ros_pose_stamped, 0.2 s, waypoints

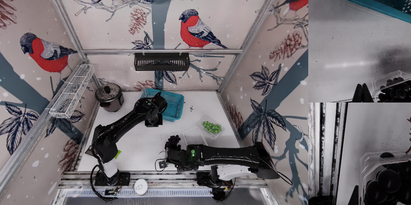R 71 -73 116, 22 12 -97, 95 18 24, 5. L 271 45 178, 15 -14 -98, -2 -99 14, 0. Camera -126 53 880, 64 0 -77, 0 -100 0
right_pose: {position: {x: 0.0712, y: -0.0733, z: 0.1162}, orientation: {x: 0.630, y: 0.766, z: 0.119, w: 0.046}}
right_gripper: {position: 0.0048}
left_pose: {position: {x: 0.2709, y: 0.0452, z: 0.1782}, orientation: {x: 0.994, y: -0.005, z: 0.078, w: 0.072}}
left_gripper: {position: 0.0000}

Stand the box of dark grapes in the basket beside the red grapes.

right_pose: {position: {x: 0.0817, y: -0.0801, z: 0.1467}, orientation: {x: 0.640, y: 0.755, z: 0.123, w: 0.077}}
right_gripper: {position: 0.0000}
left_pose: {position: {x: 0.2878, y: 0.0819, z: 0.1831}, orientation: {x: 0.992, y: -0.034, z: 0.103, w: 0.058}}
